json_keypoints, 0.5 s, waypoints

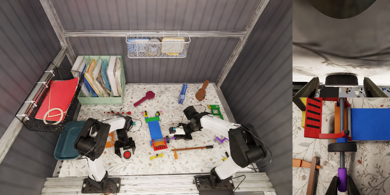R 243 -130 53, -8 53 -84, 99 16 0, 13. L 160 179 16, -49 -11 -87, 23 -97 0, 70. Camera -107 67 894, 63 -1 -78, -2 -100 0
{"right": {"points": [252.9, -193.7, 153.7, 226.5, -132.3, 52.7, 259.4, -127.0, 52.7]}, "left": {"points": [218.5, 193.0, 120.4, 170.4, 135.5, 16.4, 149.7, 222.9, 16.5]}}

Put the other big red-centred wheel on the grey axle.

{"right": {"points": [253.8, -195.6, 153.4, 234.4, -133.2, 52.3, 254.2, -130.1, 52.4]}, "left": {"points": [218.3, 192.5, 120.4, 162.3, 168.0, 16.5, 157.2, 189.7, 16.5]}}
